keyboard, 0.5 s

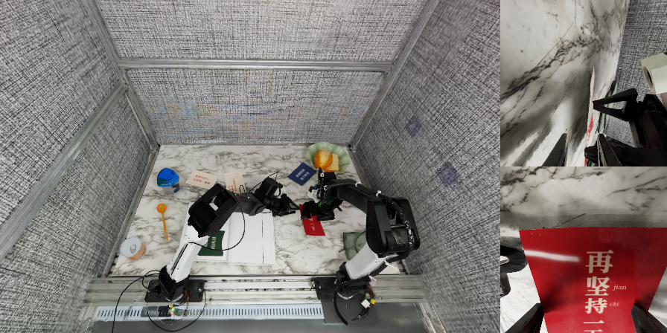R 281 839 413, -29 96 -2, 95 29 7, 78. L 214 832 449, 90 44 -2, 44 -90 4, 27. Camera 868, 1 77 64, 100 -2 0

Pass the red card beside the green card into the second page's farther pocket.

R> d1 x1 L> d25 f4 s1 x21
